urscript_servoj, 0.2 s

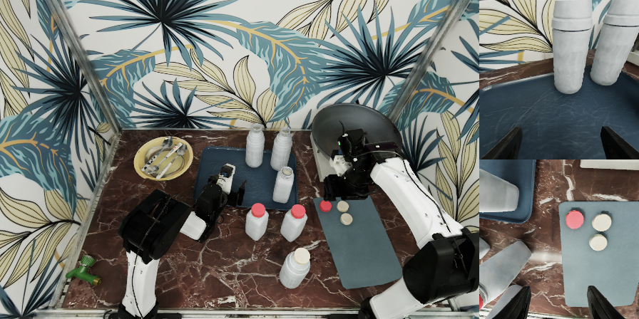R joints 11 92 87 -75 -2 5, 314 -239 176, 13 7 -99, 10 -99 -6, 57. L joints -31 117 44 61 -6 0, 440 66 77, 89 -40 -23, -41 -91 -1, 80. Camera -97 51 884, 61 -1 -79, 0 -100 1
servoj([0.1871, 1.6028, 1.5184, -1.3124, -0.0380, 0.0915]) # right
rq_move(94) # right
servoj([-0.5418, 2.0406, 0.7624, 1.0625, -0.1060, -0.0015]) # left
rq_move(32) # left

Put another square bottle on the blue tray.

servoj([0.2867, 1.6916, 1.6765, -1.4569, -0.0370, 0.3505]) # right
rq_move(92) # right
servoj([-0.5991, 1.9747, 0.6170, 1.1862, -0.2935, -0.0295]) # left
rq_move(31) # left
